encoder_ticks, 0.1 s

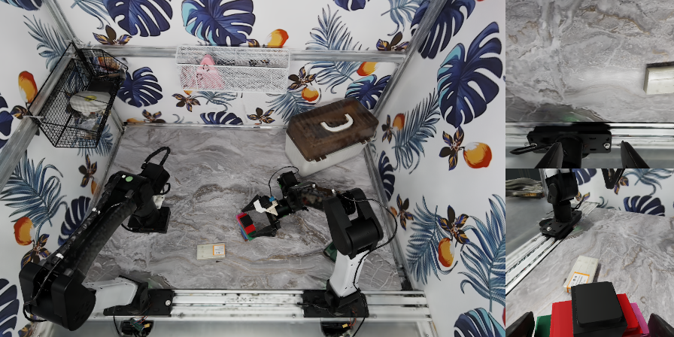R joints 22 107 57 -33 -75 -83, 231 -34 114, -33 91 -25, 94 34 -1, 91. L joints -19 73 66 -85 0 -17, 178 248 171, -5 2 -100, 0 -100 -2, 49. Camera -123 -25 946, 57 -2 -82, 1 -100 2
2299,3269,2696,1671,1192,1103,91,1835,2884,2804,1083,2042,1851,49

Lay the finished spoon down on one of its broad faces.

2301,3278,2709,1669,1192,1107,91,1835,2884,2804,1083,2042,1851,50
